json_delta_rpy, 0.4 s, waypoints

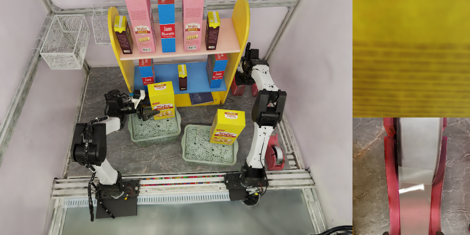R 517 -372 91, 35 -2 -93, -6 -100 -1, 39. L 344 100 195, 11 -99 -4, -99 -11 2, 81. Camera -155 24 992, 47 -2 -88, -7 -100 -2

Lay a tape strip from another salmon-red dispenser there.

{"right": {"position": {"x": -0.1, "y": -0.2, "z": -9.8}, "rotation": {"roll": 0.0, "pitch": 1.0, "yaw": 0.0}, "grip": 0.44}, "left": {"position": {"x": 0.3, "y": 0.0, "z": 0.5}, "rotation": {"roll": 0.0, "pitch": -0.1, "yaw": 0.0}}}
